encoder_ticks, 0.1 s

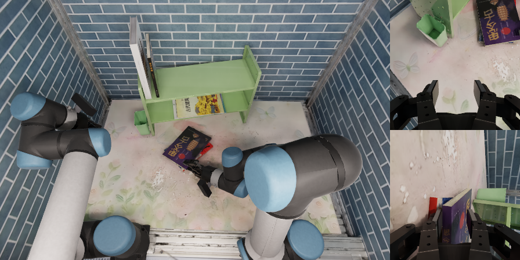R joints -163 -75 137 -31 -306 -289, 320 85 49, 50 77 -41, 22 34 91, 32. L joints -175 -120 126 -114 -107 45, 338 400 306, 33 -26 -91, -67 -74 -3, 47. Camera -113 29 1000, 55 3 -83, 2 -100 -2
193,1192,3603,1691,-1433,-1237,32,61,680,3481,748,834,2565,47

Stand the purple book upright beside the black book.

161,1197,3674,1482,-1493,-1166,0,61,680,3481,748,834,2565,47
